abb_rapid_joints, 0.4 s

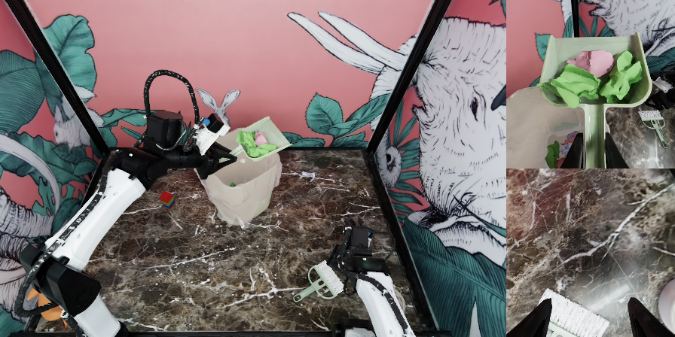R joints -5 55 29 -39 11 26, 211 -351 64, 38 -21 -90, -54 -84 -3, 74. L joints -27 99 106 -37 34 16, 384 -1 362, 36 -84 -41, -91 -42 5, 18. Camera -104 -57 912, 63 -1 -78, -1 -100 0
T_ROB_R: MoveAbsJ [-4.6,55.4,29.0,-39.4,10.5,26.1], vmax, fine, tool0;
T_ROB_R: g_MoveTo 73.6;
T_ROB_L: MoveAbsJ [-26.9,98.9,106.1,-37.2,34.4,16.1], vmax, fine, tool0;
T_ROB_L: g_MoveTo 17.9;

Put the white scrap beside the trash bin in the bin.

T_ROB_R: MoveAbsJ [-12.1,66.9,34.1,-24.9,-4.9,3.3], vmax, fine, tool0;
T_ROB_R: g_MoveTo 74.3;
T_ROB_L: MoveAbsJ [-25.7,98.3,107.4,-36.4,36.4,-1.0], vmax, fine, tool0;
T_ROB_L: g_MoveTo 5.1;
